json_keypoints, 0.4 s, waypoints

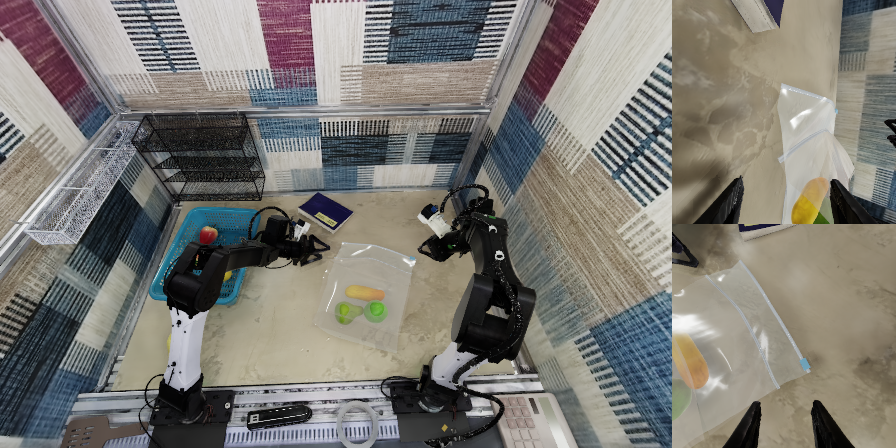R 363 -345 156, 42 44 -79, 60 -79 -13, 36. L 427 -31 47, 13 -88 -46, -5 -47 88, 61. Camera -110 -75 883, 62 -1 -79, -4 -100 -2
{"right": {"points": [313.2, -398.4, 251.2, 346.5, -322.8, 159.7, 379.9, -367.2, 152.4]}, "left": {"points": [411.1, 74.0, 102.8, 425.4, -50.3, 83.1, 429.2, -12.1, 11.7]}}

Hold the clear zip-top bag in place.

{"right": {"points": [313.3, -398.3, 251.0, 346.6, -322.8, 159.5, 380.1, -367.3, 152.2]}, "left": {"points": [406.3, 72.4, 110.3, 419.0, -52.0, 91.6, 423.2, -15.3, 20.7]}}
